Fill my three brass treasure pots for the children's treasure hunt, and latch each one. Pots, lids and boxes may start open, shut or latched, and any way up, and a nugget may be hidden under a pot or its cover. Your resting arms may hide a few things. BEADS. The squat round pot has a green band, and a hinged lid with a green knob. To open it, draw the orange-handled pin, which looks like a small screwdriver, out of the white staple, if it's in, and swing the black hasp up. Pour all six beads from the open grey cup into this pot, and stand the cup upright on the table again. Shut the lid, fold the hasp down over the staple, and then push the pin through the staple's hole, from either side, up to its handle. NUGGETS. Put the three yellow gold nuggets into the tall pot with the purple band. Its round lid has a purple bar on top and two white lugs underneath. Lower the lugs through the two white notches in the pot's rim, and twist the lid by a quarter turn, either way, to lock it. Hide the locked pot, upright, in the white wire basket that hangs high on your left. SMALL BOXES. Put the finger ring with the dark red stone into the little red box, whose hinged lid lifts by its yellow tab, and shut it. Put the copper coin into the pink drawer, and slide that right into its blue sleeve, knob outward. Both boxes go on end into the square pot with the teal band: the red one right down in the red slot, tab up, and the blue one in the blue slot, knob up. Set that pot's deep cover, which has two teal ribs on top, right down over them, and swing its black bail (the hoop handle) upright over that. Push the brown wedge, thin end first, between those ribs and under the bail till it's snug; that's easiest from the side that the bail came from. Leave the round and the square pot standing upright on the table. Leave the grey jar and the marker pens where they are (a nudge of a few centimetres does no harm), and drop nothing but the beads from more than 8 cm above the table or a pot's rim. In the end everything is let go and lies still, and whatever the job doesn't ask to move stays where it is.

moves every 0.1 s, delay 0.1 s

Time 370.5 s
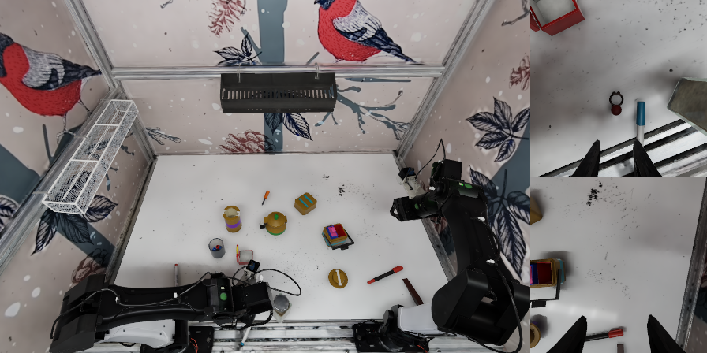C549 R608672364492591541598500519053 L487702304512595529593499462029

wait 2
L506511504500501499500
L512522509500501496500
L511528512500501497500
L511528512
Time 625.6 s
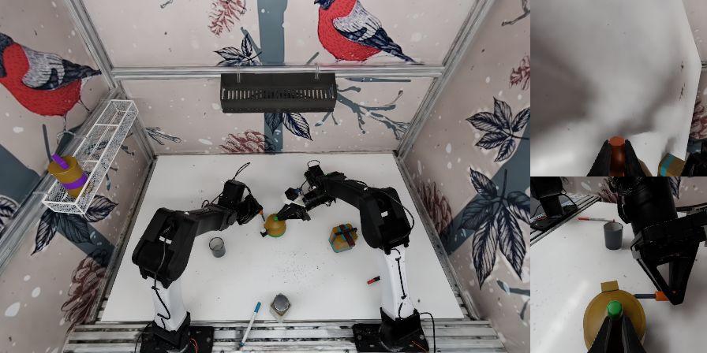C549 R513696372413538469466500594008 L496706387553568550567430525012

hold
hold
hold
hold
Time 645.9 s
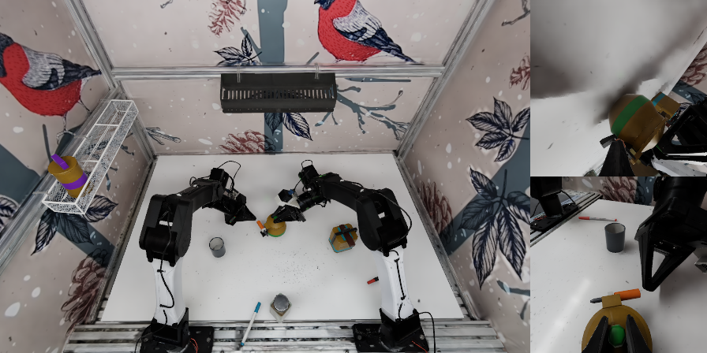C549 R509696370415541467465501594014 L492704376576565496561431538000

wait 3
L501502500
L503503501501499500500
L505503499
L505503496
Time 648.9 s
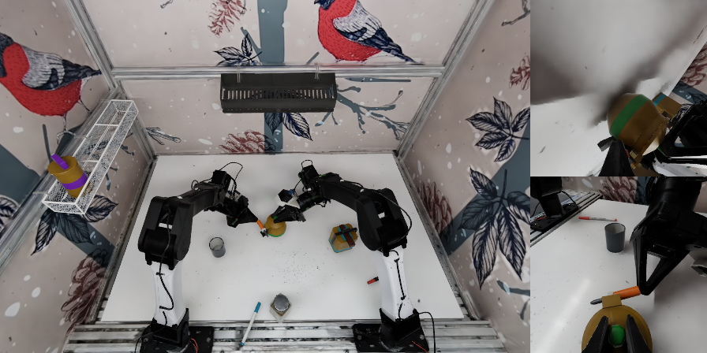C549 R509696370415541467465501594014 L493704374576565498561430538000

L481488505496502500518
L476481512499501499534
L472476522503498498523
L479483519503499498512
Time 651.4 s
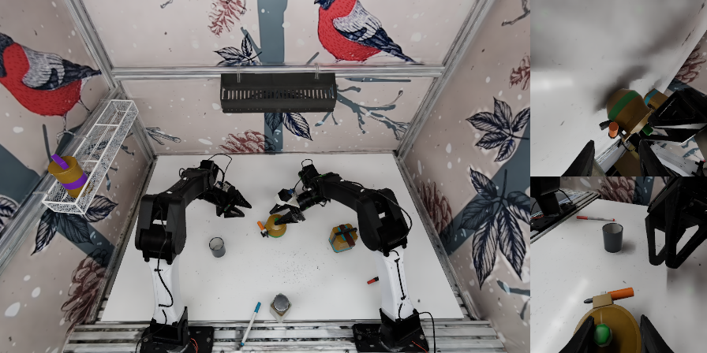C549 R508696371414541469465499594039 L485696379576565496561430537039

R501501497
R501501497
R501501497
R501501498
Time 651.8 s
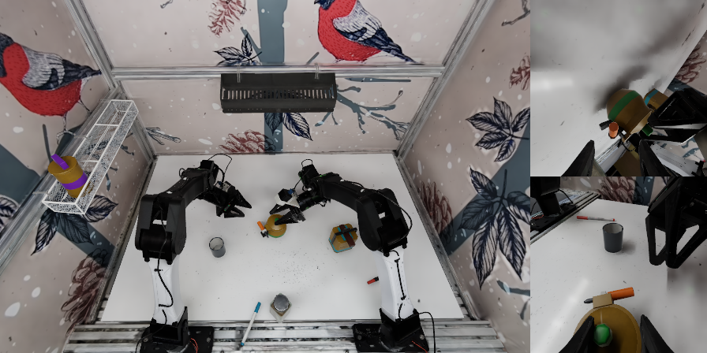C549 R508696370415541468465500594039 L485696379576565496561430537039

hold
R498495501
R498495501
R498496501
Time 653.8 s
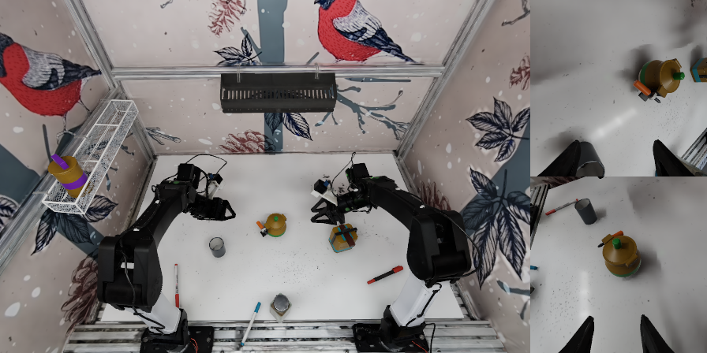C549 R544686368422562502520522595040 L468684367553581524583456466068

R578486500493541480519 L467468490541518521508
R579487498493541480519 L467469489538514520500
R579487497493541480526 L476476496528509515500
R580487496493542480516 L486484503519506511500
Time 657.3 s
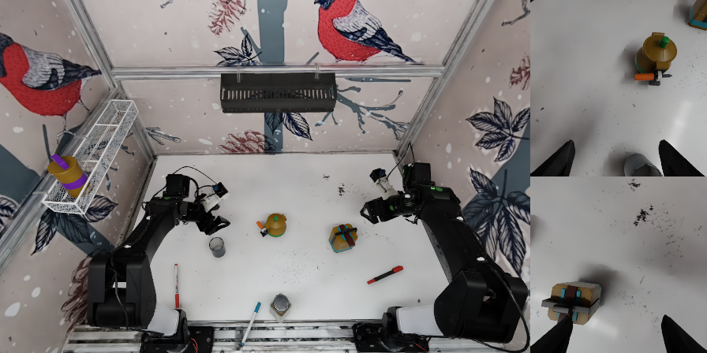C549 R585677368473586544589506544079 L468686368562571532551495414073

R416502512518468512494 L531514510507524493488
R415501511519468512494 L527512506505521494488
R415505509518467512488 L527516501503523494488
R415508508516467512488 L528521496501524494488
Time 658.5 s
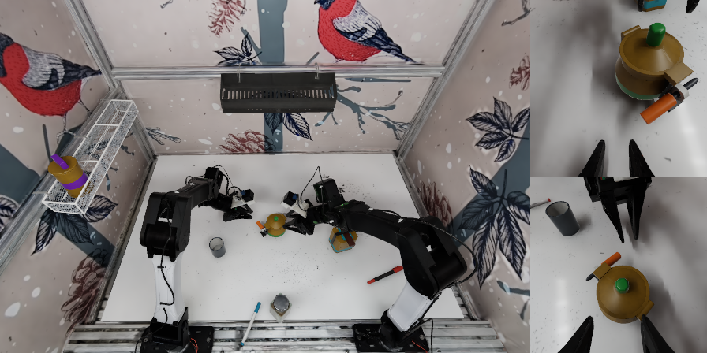C549 R519694367424563517526506596040 L488706381579562499497503400019

R493485507506497504500 L506506489495502498491
R493486506505497504500 L506507488494502498493
R494488505504497503500 L505508489494502499495
R497493502503498502500 L504508490495501499500
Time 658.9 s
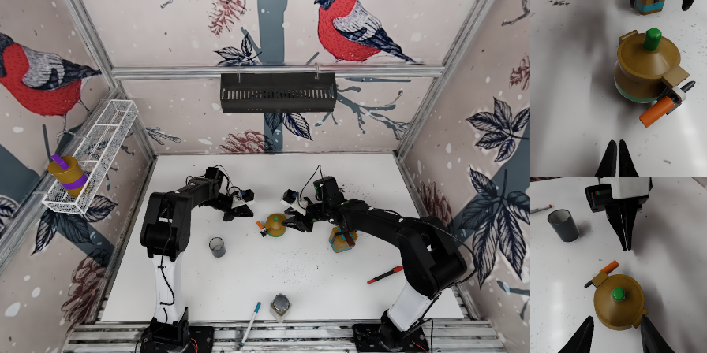C549 R518691369422560518524502597040 L489705380580560498495503400002

L502507493496500500500
R500502499 L500503496
R501503499 L499502497
R501503499 L499502498
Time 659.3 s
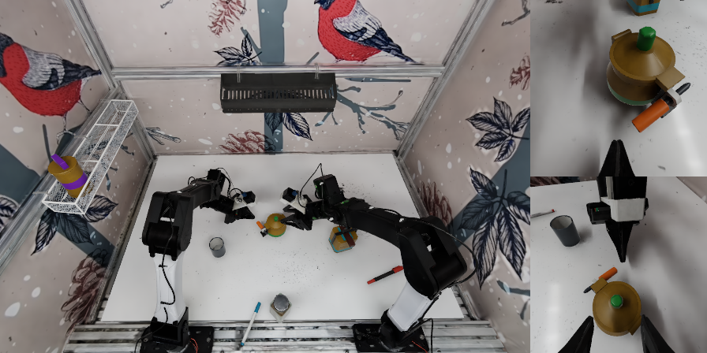C549 R517689369421558519523500597040 L490707378580560495494500400000

R501503499 L499501499
R501503499
R501503499
R501503499
R501503499
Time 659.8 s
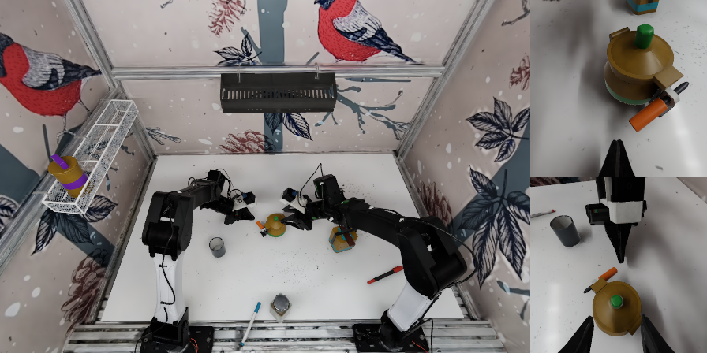C549 R517689369421558519523500597040 L490707378580560495494498400000

R501503499
R494506502 L502502500
R486509505500502500500 L505503500
R483512507 L506503497
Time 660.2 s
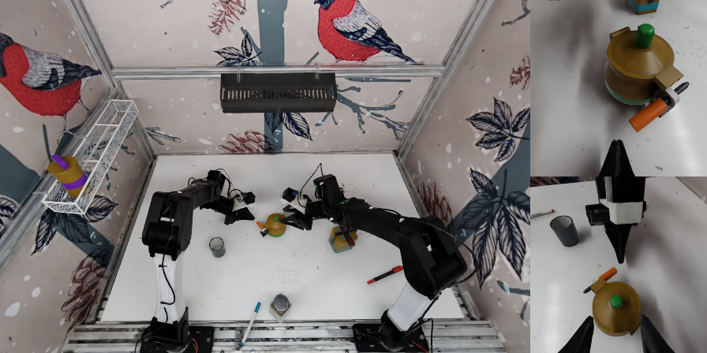C549 R517690369421558519523500597040 L490708377580560495495498400000

R480513507 L507502495
R484511508500502499500 L505500497
R487509509 L503496501
R491503509 L501493505504500500500
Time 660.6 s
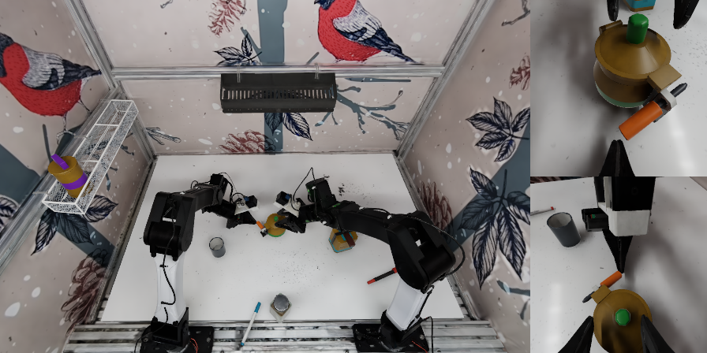C549 R512695369421558516521502598040 L491710375580560493495495400000

R493499509501503500500 L501493504504500500500
R495496509502503500500 L501493504503500500500
R496496508 L501493503503500500500
R496497508 L500493502
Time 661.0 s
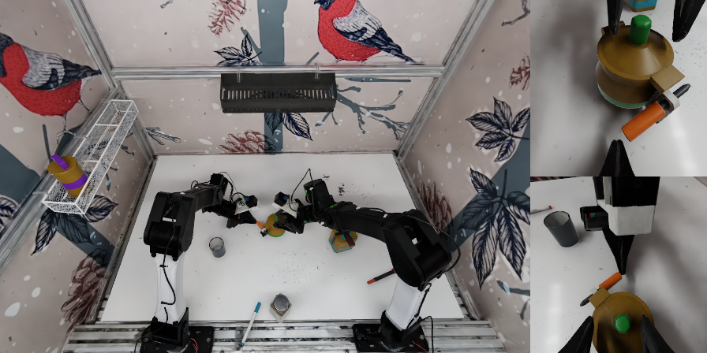C549 R511696369421558517522502598040 L492710375580560494495496400000

R496497507 L500494502
R497498506 L500496502
R499499504
R500501502
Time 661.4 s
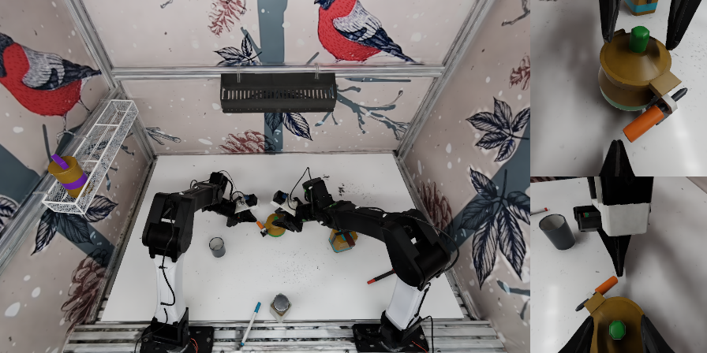C549 R510695371421558519523500597040 L492708376580560495495498400000

hold
hold
hold
hold
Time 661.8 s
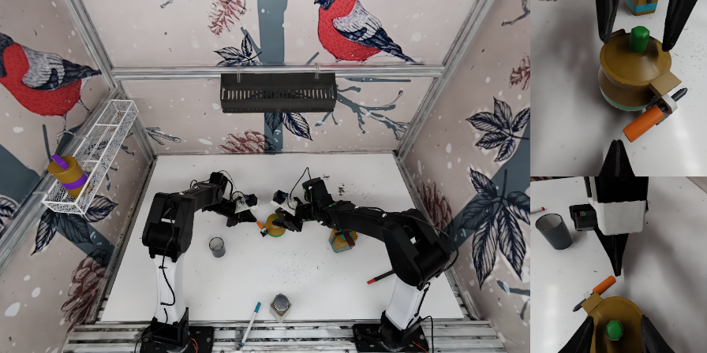C549 R510695371421559519524500597040 L492708376580560495495498400000

hold
R499499498
R499499498500499500495
R500499499500499500495
R501500500500500500490
R501500499500500500490
R501500499500500500490
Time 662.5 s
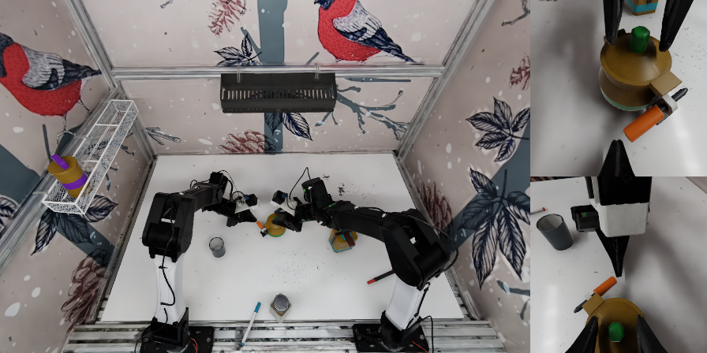C549 R510695371421559519524500597030 L492708376580560495495498400000

R501500499500500500490
R501500499500500500490
R501500499499500500490
R501500499500500500493
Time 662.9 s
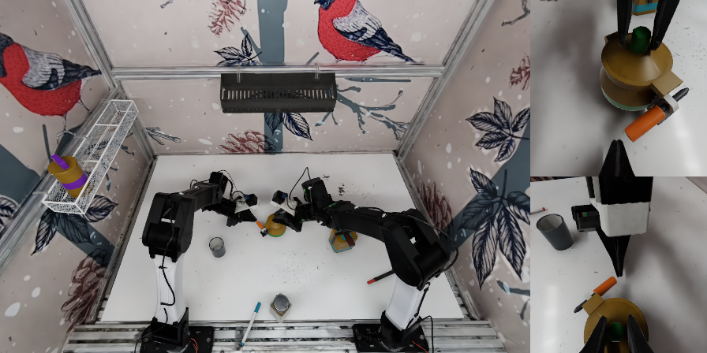C549 R510695371421559519524500597015 L492708376580560495495499400000

hold
hold
hold
R501500499499500500505
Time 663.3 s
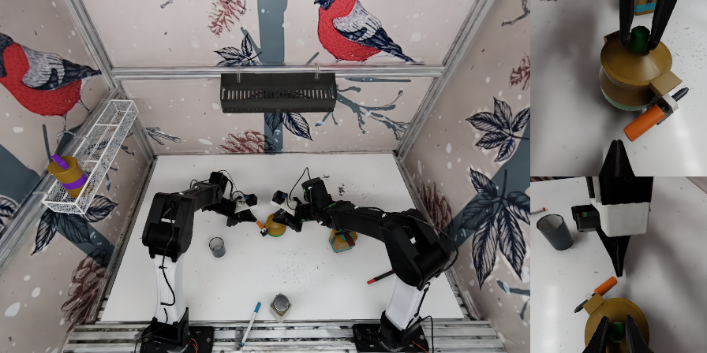C549 R510695371421559519524500597014 L492708376580560495495498400000

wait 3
L502501498
L504501496
L504501495
L503500495
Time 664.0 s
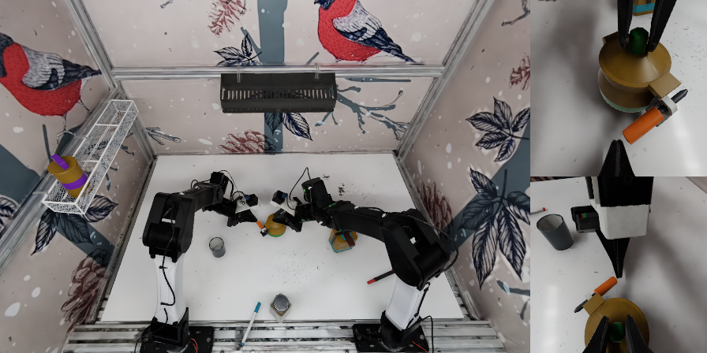C549 R510695371421559519524500597014 L492708376580560494494498400000

L501500494
L500499493
L500497494
L501494495
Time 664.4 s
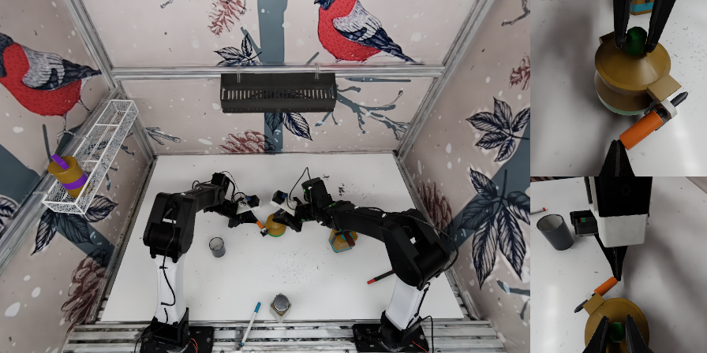C549 R510695371421559519524500597014 L493709375580560494494498400000

L501492495
L501492495
L500493495
L499494495
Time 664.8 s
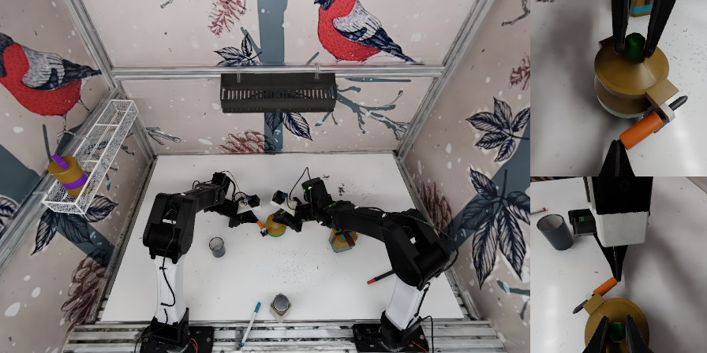C549 R510695371421559519524500597014 L494708375580560494494498400000

L499495495
L499496495
L499496495
L499496495
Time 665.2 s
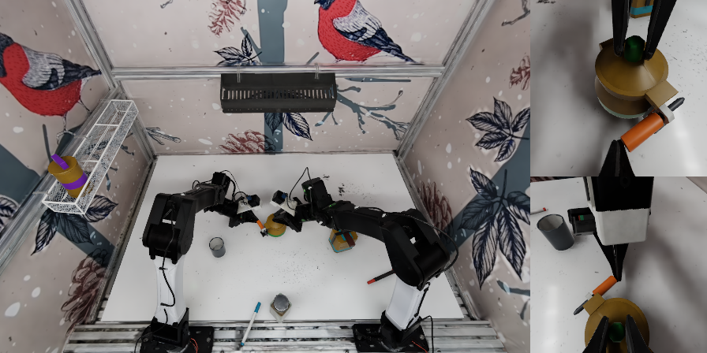C549 R510695371421559519524500597014 L494707375580560494494498400000

L499497497
L500498498
L500500499
hold
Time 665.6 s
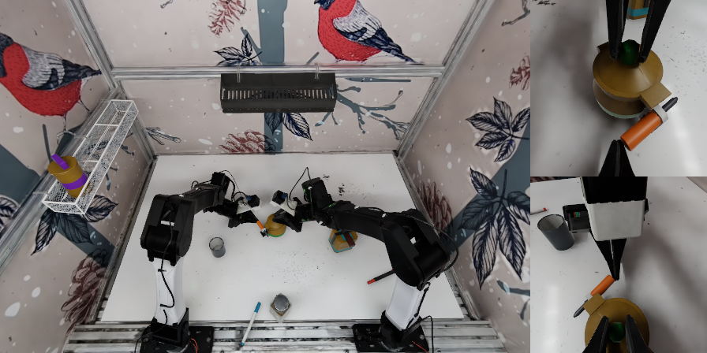C549 R510695371421559519524501597014 L493706374580560495495499400000

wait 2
L499500500
L499500501
L498500502
L498500503
L498500503
L498500503
L499500503
L499500503
L500500503
L500500503
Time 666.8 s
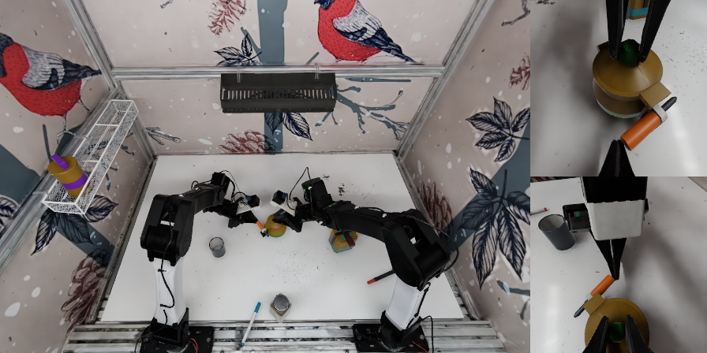C549 R510695371421559519524501597014 L493706374580560495495498400000

L500502502
L500503502
L499504501
L499503501
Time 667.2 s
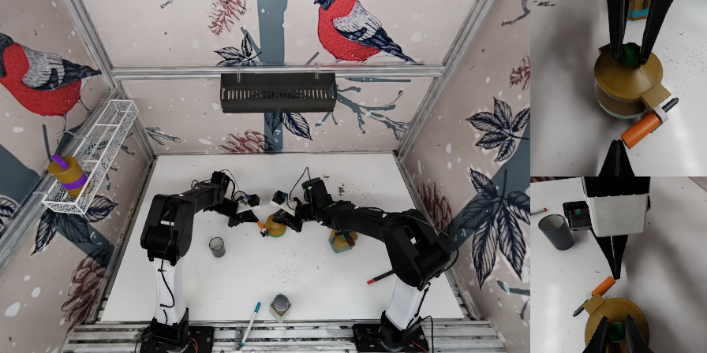C549 R510695371421559519524501597014 L493706374580560495494499400000

hold
hold
hold
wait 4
R500500500501500500517
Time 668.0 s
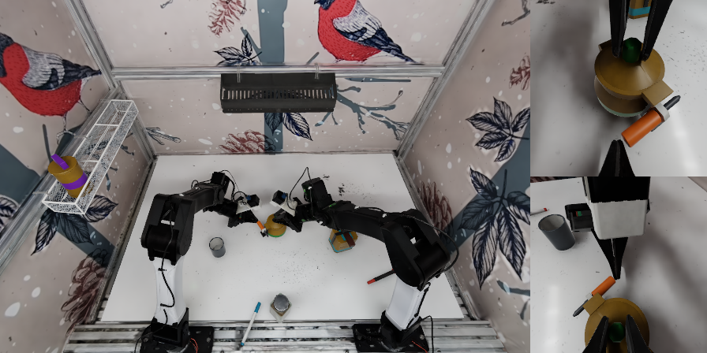C549 R510695371421559519524501597014 L493707374580560494494498400000

R500500501501500500517
R499499501501500500511
R499498502
R499498503
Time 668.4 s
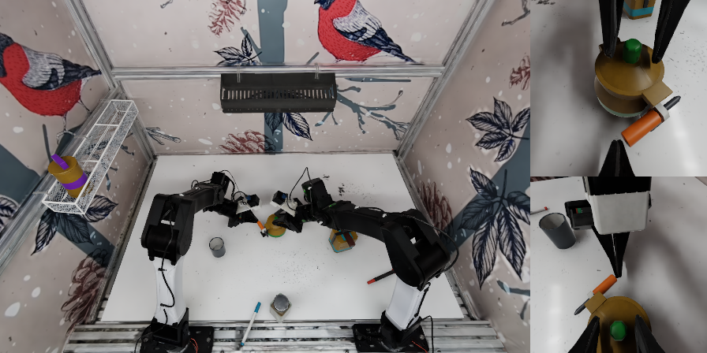C549 R510696370422559518524502597030 L493706374580560494494498400000

R499498503
R499498503
R499498502
R499498503
R499498503
R499499502
R499499502
hold
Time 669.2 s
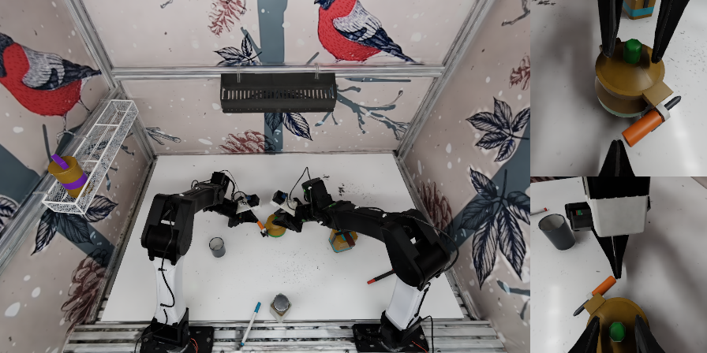C549 R510695370421559518524502597030 L493706374580560494494498400000

R503495498500499499505
R507490495498499498505
R508481497499499499508
R507471499501500500506
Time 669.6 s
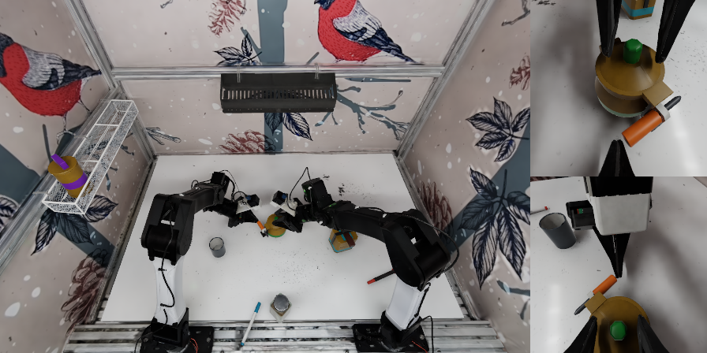C549 R510695370422560518523502597035 L493706374580560494494498400000

R505473501
R503482499
R503493497
R503498497
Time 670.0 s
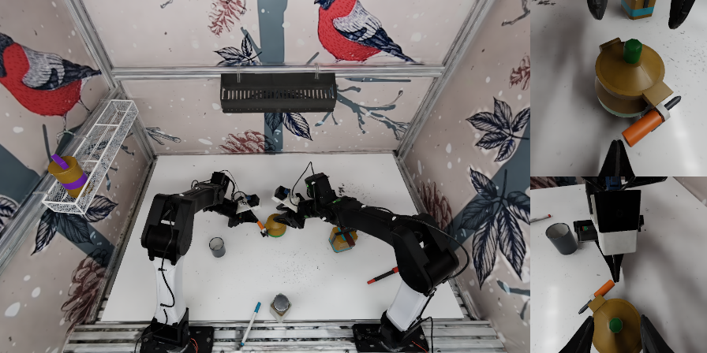C549 R511689370421559519524500597040 L493706374580560494494498400000

R502496499
R501494500
R500494500
R499496500
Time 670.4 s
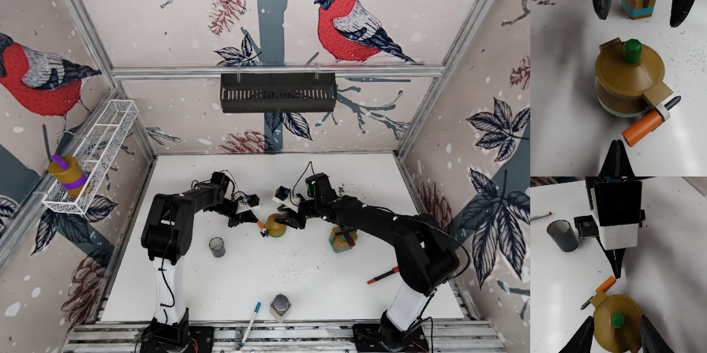C549 R512689370422560519524501597040 L493706374580560494494498400000

hold
hold
hold
R507495494497499498500 L497500500498501500500
R516490489494500496500 L494500500497502500500
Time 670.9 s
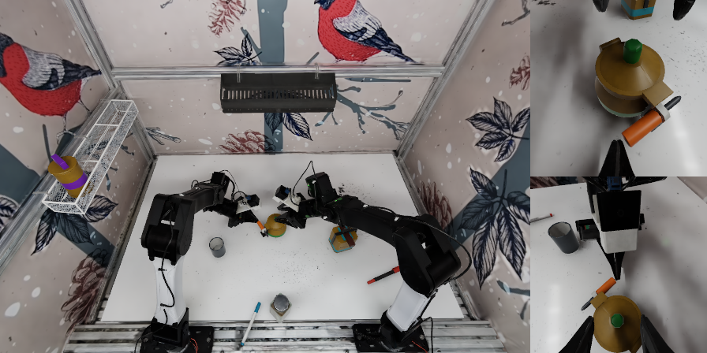C549 R512688370422560519524501597040 L493706375580560494494498400000

R531481487494503493508 L487493505497501501500
R543475487494507492508 L482487508497500501500
R553475487494510489515 L476477511498495503509
R560479487493513487511 L472472511498490504509
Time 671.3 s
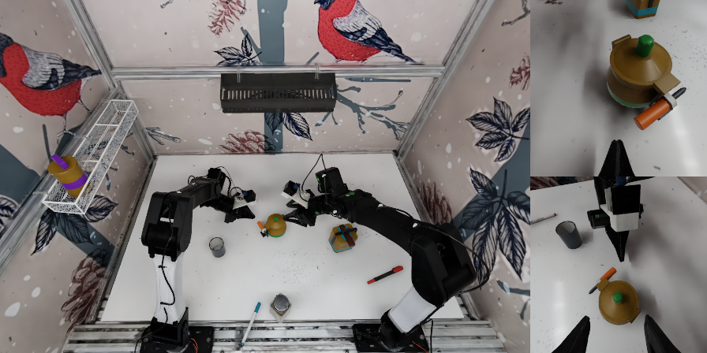C549 R521680368425563520528503596050 L489704379580560495495498400001

R561479493495515487518 L471470496496484507526
R560477498497516489512 L471462484496480509521
R540488500498511491507 L471456474497477512532
R522500498497506493500 L470458474498475513522
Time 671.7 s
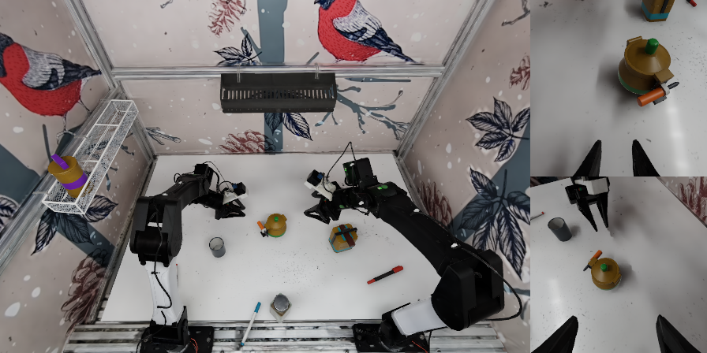C549 R539667368433567531542500591069 L481696378578563504510494401032

R509512497495502494500 L471463477499476511533
R504515497495501495500 L473467479501478510522
R503512499497502496500 L481480487501484508512
R502511501498502496500 L488491493500490506500
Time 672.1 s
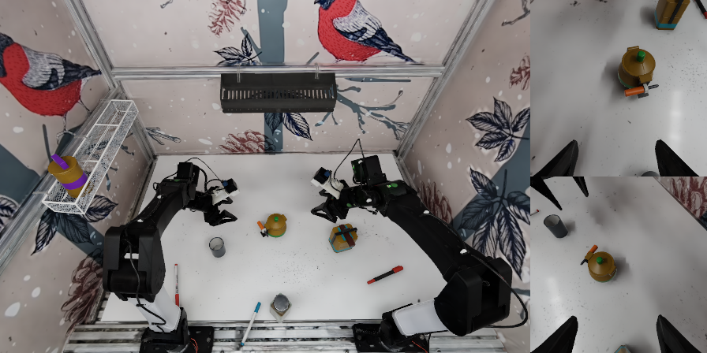C549 R542666367435569532544500590070 L474682370570568520530497405069

R502510501498501497500 L492502498499494505500
R501509500497501498500 L493507498498496504500
R500508500 L494506498499496504500
R499505499 L494506498499497504500
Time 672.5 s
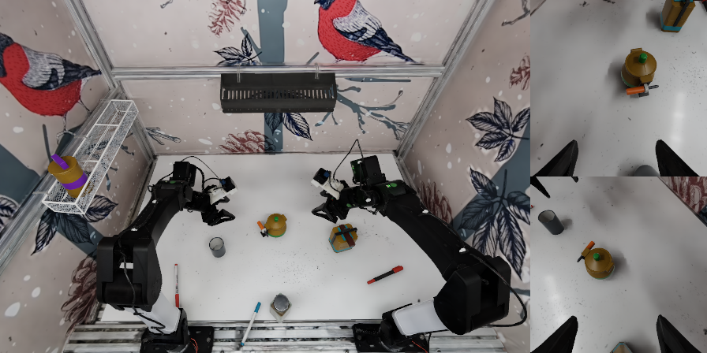C549 R543667368437571532545500589070 L472680370568569524535498406070

R499502499 L496503498500498503500
L497499500502499502500
L499497500
L500496500
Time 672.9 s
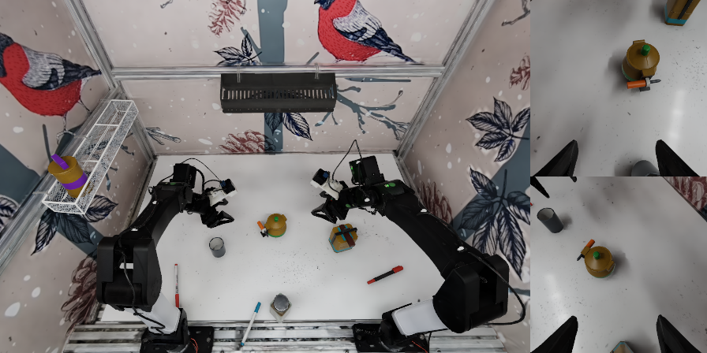C549 R543668367438572531545500589070 L471682369566572524537497407070

L500496501
L501498501
hold
hold
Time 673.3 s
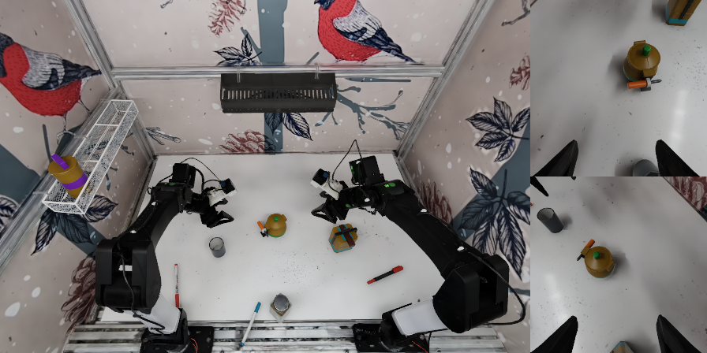C549 R543668367438572531545500589070 L471681369565572525537499407070

hold
hold
hold
hold
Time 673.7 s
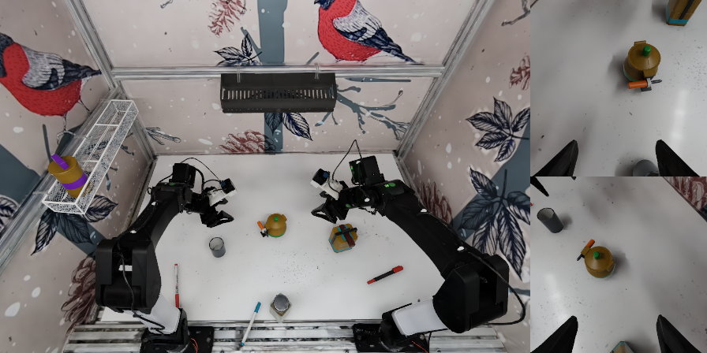C549 R543668367438572531545500589070 L471681369565571525537499407070

hold
hold
hold
hold
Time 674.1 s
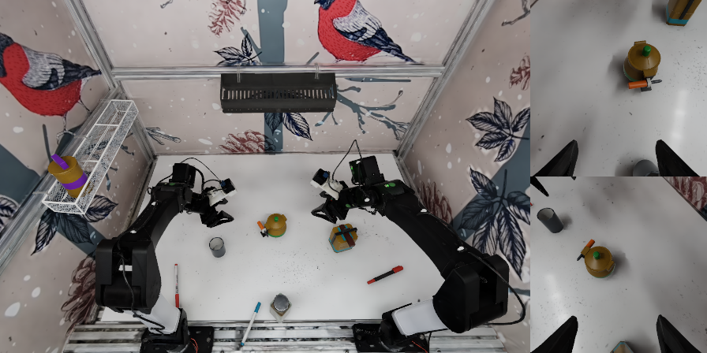C549 R543668367438572531545500589070 L471681369565571525537499407070

hold
hold
hold
hold
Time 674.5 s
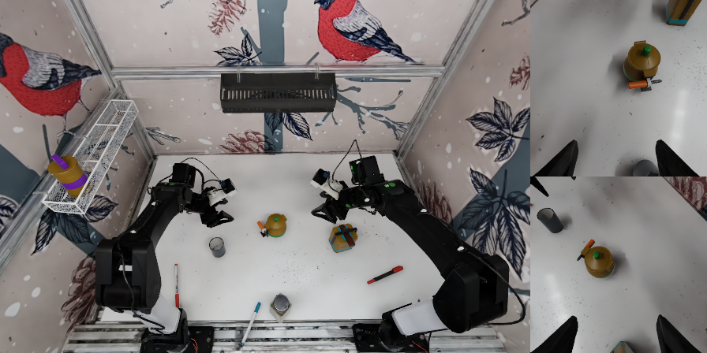C549 R543668367438572531545500589070 L471681369565571525537499407070

done
